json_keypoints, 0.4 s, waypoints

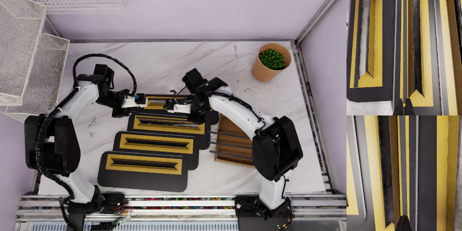R 328 -37 61, -1 25 -97, 100 -7 -3, 0. L 343 173 75, -4 -61 -79, -100 6 1, 0. Camera 40 24 863, 34 0 -94, 2 -100 0
{"right": {"points": [329.4, -66.3, 177.5, 317.8, -36.1, 61.5, 337.8, -37.5, 60.9]}, "left": {"points": [347.2, 245.6, 170.8, 332.5, 173.4, 75.6, 352.5, 172.2, 75.4]}}

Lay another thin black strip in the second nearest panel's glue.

{"right": {"points": [305.7, -123.0, 230.7, 297.6, -90.8, 114.9, 317.5, -91.7, 115.0]}, "left": {"points": [341.2, 186.5, 222.3, 332.3, 115.7, 125.2, 352.3, 115.2, 125.8]}}
